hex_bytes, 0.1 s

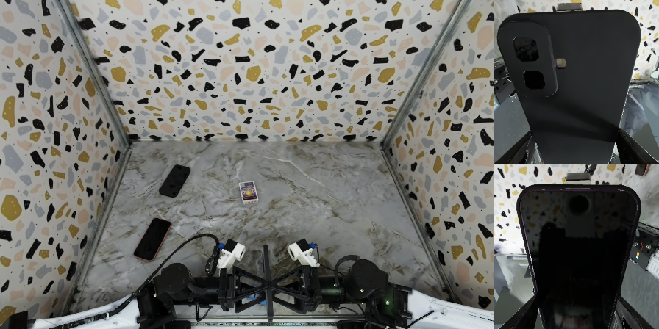R 71 638 185, -100 2 -1, 2 100 -1, 73. L 41 640 185, 100 -6 -1, -6 -100 -1, 74. Camera 889, 1 76 65, 100 -1 0

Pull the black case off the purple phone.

7FD7F58028008008005988008008008008008005B3
